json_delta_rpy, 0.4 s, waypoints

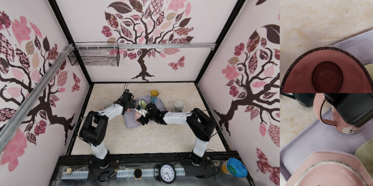R 305 59 59, 38 64 -67, 86 -50 1, 79. L 421 159 90, 68 -5 -73, -8 -100 -1, 93. Camera -138 75 877, 64 -2 -76, -3 -100 0

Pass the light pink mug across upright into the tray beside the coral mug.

{"right": {"position": {"x": -0.8, "y": -0.9, "z": 39.2}, "rotation": {"roll": 0.5, "pitch": 3.8, "yaw": -1.4}, "grip": 0.64}, "left": {"position": {"x": -24.2, "y": 10.4, "z": 66.9}, "rotation": {"roll": -2.5, "pitch": -2.4, "yaw": 3.8}, "grip": 1.00}}
